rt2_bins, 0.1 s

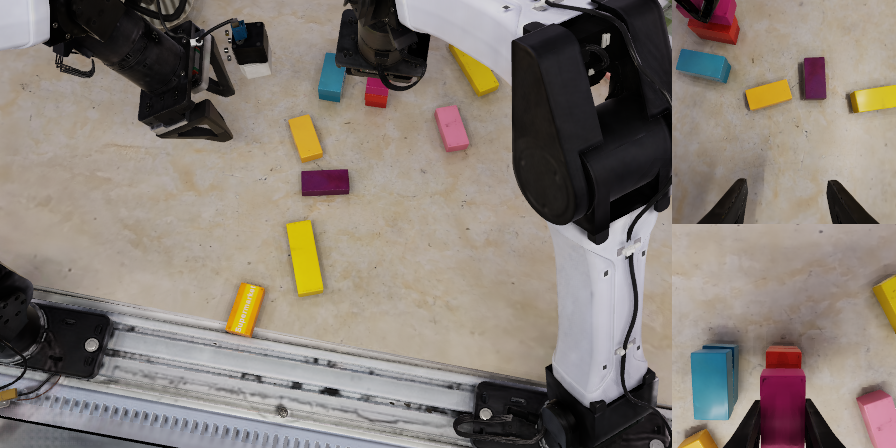R 397 -44 62, 34 1 -94, 1 -100 -1, 28. L 266 121 112, 11 -51 -85, -98 -20 0, 54. Camera -111 -66 717, 40 6 -92, 17 -99 1

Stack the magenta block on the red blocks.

0 128 128 126 127 129 128 209 128 128 128 128 128 128 104
